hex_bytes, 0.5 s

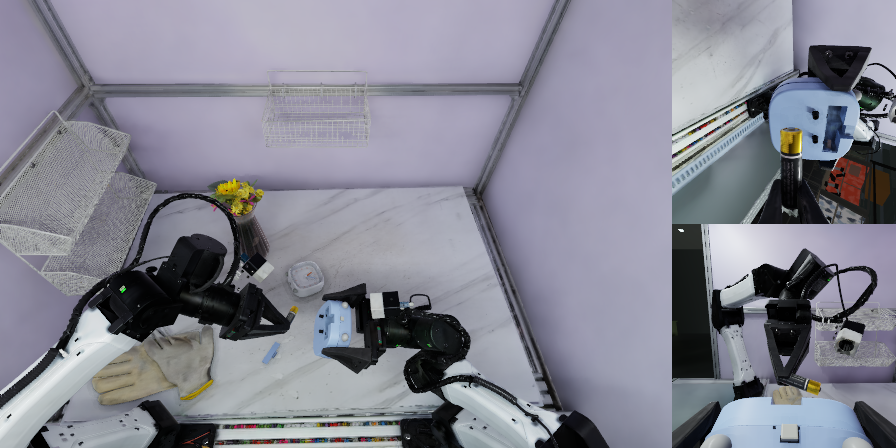R -7 586 252, -96 -27 -2, -2 0 100, 90. L -92 588 248, 84 53 -8, 53 -85 -4, 13. Camera 889, 0 78 63, 100 -1 0

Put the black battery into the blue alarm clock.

8008008008008008007AF7858318F276B84B744FFF
